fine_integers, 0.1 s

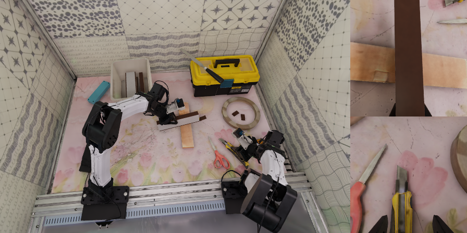R 196 -303 58, 57 38 -73, 65 -75 11, 52. L 334 -10 73, -4 -64 -77, -97 -15 18, 22. Camera -158 9 920, 52 -2 -85, -4 -100 0
19565,-30344,5810,-25886,-10301,-10758,5219,33417,-972,7333,19684,-15830,5234,2196

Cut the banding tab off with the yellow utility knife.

18914,-29890,5108,-25807,-9116,-10254,5116,35468,-508,8550,19931,-16561,7081,0
